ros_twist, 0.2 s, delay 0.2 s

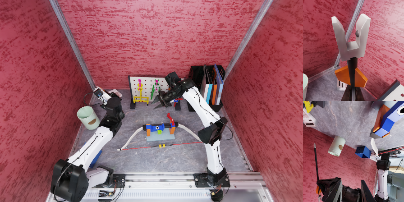R 349 33 276, -9 73 -67, -85 -41 -33, 29. L 385 313 347, 84 54 1, 49 -77 40, 7. Camera -111 64 879, 63 -2 -77, -1 -100 2

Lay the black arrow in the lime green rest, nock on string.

right_twist: {linear: {x: 0.004, y: 0.002, z: -0.008}, angular: {x: 0.00, y: 0.00, z: 0.00}}
right_gripper: {position: 0.030}
left_twist: {linear: {x: -0.005, y: -0.143, z: -0.034}, angular: {x: 0.08, y: -0.08, z: -0.31}}
left_gripper: {position: 0.000}
